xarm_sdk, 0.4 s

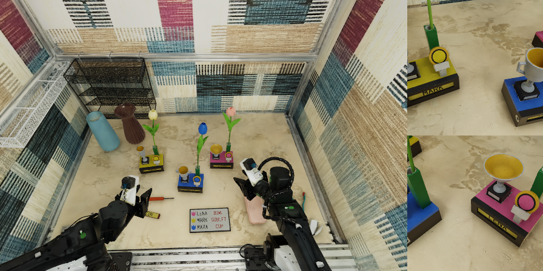R 256 -205 165, 71 54 -45, 61 -79 1, 45. L 208 157 175, 87 -31 -38, -32 -95 3, 46. Camera -116 -60 887, 62 -1 -78, -3 -100 -1
right.set_servo_cartesian([256.4, -205.2, 164.7, 179.1, -63.1, 38.5])
right.set_gripper_position(414)
left.set_servo_cartesian([207.7, 157.0, 174.9, 174.9, -67.5, -14.2])
left.set_gripper_position(422)

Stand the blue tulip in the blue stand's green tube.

right.set_servo_cartesian([256.4, -205.2, 164.8, 179.0, -63.2, 38.6])
right.set_gripper_position(422)
left.set_servo_cartesian([204.4, 160.4, 170.5, 179.3, -66.2, -19.4])
left.set_gripper_position(424)
